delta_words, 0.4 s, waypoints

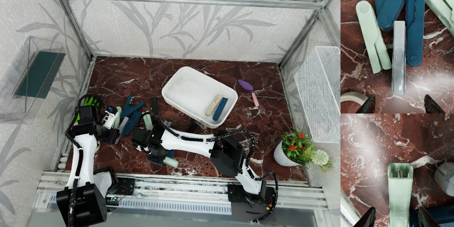R -42 912 269, -2 100 0, 36 1 93, 49. L -256 854 361, 16 91 39, 93 0 -37, 59. Camera 950, 1 88 47, 100 -1 0

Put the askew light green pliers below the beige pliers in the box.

R right 1 down 7 near 1 cw 1 close 15 L right 0 tipaway 0 close 1
